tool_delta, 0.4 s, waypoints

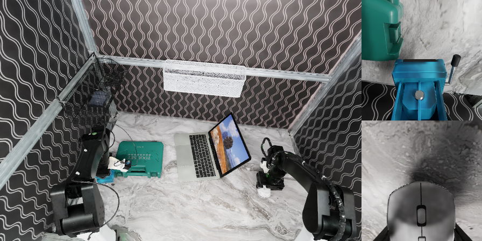R 431 844 349, 0 100 -2, 99 0 -11, 58. L -317 756 366, -21 98 -3, 13 0 -99, 35. Camera 876, 3 74 68, 100 -3 0

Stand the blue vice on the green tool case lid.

R500500500500500500494 L586438450514499562465
